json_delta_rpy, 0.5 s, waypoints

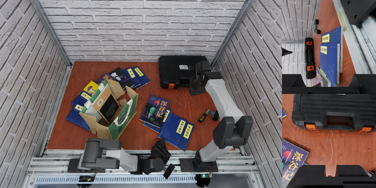R 359 -288 168, 43 1 -90, 4 -100 0, 0. L 119 -105 54, 63 -69 -36, -34 17 -92, 32. Camera -118 25 928, 54 -1 -84, -1 -100 1

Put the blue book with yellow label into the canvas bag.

{"right": {"position": {"x": 0.1, "y": -0.1, "z": 0.2}, "rotation": {"roll": 0.0, "pitch": -0.1, "yaw": 0.0}}, "left": {"position": {"x": 7.0, "y": -2.5, "z": -19.2}, "rotation": {"roll": 1.0, "pitch": -0.2, "yaw": 0.0}}}
